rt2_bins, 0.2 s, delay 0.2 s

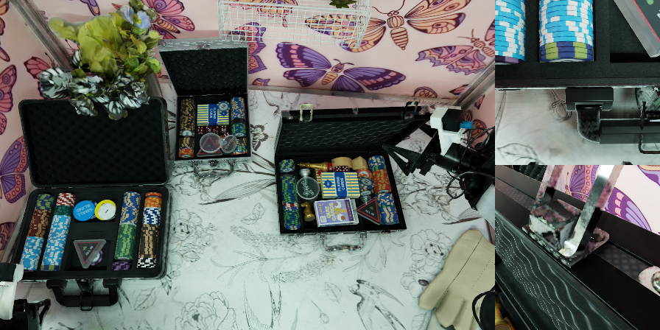R 527 -307 175, 55 82 -16, 84 -55 4, 95. L 111 410 94, 47 5 -88, 10 -99 0, 45. Camera 141 -17 775, 42 5 -91, 10 -100 -1

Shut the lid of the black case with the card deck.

0 118 113 116 112 108 130 0 128 128 128 128 128 128 137
